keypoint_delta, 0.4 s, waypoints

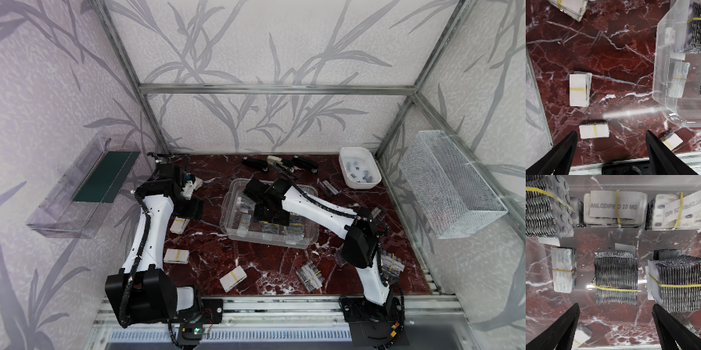R 36 764 403, -1 98 20, 99 4 -11, 81. L -256 701 397, 3 96 29, 99 1 -13, 79. Camera 883, 1 77 63, 100 -1 0

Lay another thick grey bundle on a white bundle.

R500506500511504498502498497 L494496486507498505498499505
